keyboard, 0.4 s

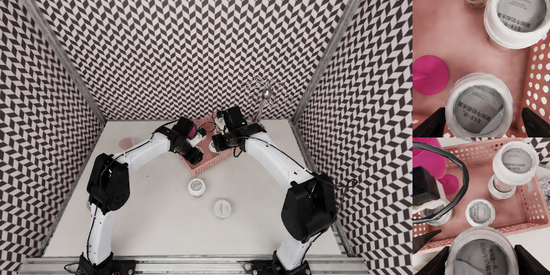R 66 610 486, -23 81 55, 92 0 39, 72. L -66 715 493, 33 89 31, 68 1 -74, 84. Camera 793, -1 77 64, 100 1 0

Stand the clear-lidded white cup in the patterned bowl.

R> x3 L> a16 r37 s36 l1 z4
